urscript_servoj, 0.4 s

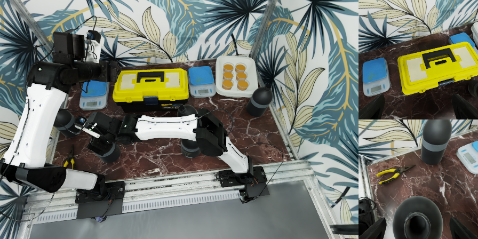R joints 75 125 111 -28 7 5, 171 274 182, 29 69 -66, 92 -39 0, 80. L joints -19 79 100 -60 0 0, 351 190 368, 73 -24 -64, -31 -95 0, 86. Camera -181 -28 852, 51 -4 -86, -10 -99 -2
servoj([1.3077, 2.1744, 1.9399, -0.4876, 0.1248, 0.0819]) # right
rq_move(27) # right
servoj([-0.3279, 1.3785, 1.7508, -1.0500, -0.0022, -0.0031]) # left
rq_move(10) # left

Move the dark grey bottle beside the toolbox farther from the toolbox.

servoj([1.3128, 2.0348, 1.9453, -0.6602, 0.1779, 0.1066]) # right
rq_move(26) # right
rq_move(11) # left
